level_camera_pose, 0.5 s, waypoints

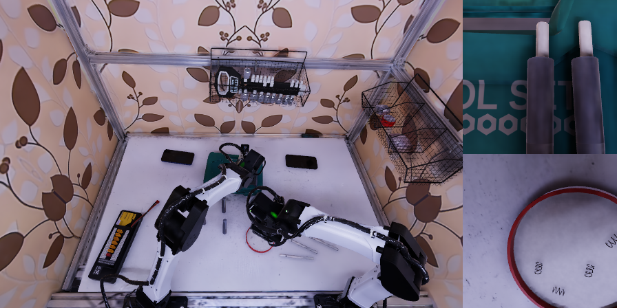R 121 819 327, -18 96 23, 88 26 -40, 21. L 65 816 565, 3 78 63, 100 1 -7, 22. Camera 909, 2 77 63, 100 -3 0
R530705332482596523588526460021 L516704391503578563600501493022

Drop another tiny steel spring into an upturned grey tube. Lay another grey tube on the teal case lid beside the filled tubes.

R529710327488599510586515450020 L496698387509589544596480519029
